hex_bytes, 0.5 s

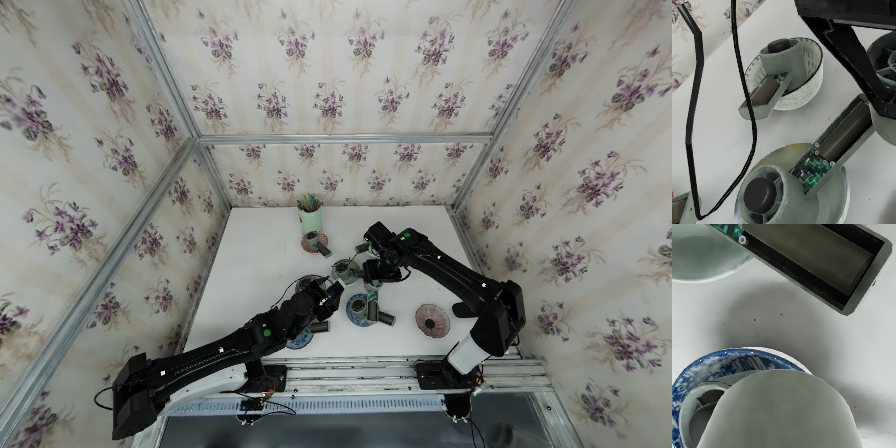R 133 727 377, -18 98 8, 98 17 14, 59. L -6 677 329, 57 32 76, 63 42 -65, 53. Camera 896, 0 76 65, 100 -1 0

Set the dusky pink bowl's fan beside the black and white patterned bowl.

8BD65E8568CA8DFC04CD78047FE80080080080065D
